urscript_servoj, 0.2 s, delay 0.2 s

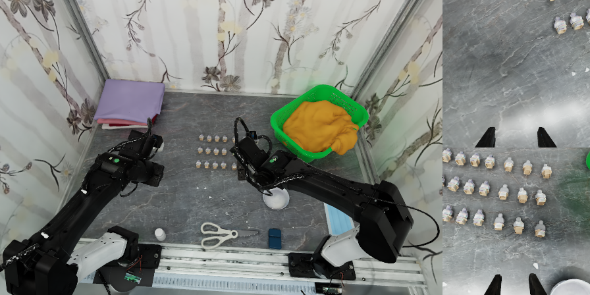R joints 51 85 63 -39 23 36, 277 -67 135, 56 8 -82, 15 -99 0, 26. L joints -16 57 48 -55 0 -4, 226 240 141, 41 -11 -91, -25 -97 0, 33. Camera -155 18 877, 56 1 -83, 5 -100 2
servoj([0.8840, 1.4918, 1.0917, -0.6812, 0.4005, 0.6268]) # right
rq_move(186) # right
servoj([-0.2874, 0.9886, 0.8344, -0.9664, 0.0083, -0.0644]) # left
rq_move(166) # left

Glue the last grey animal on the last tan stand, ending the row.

halt
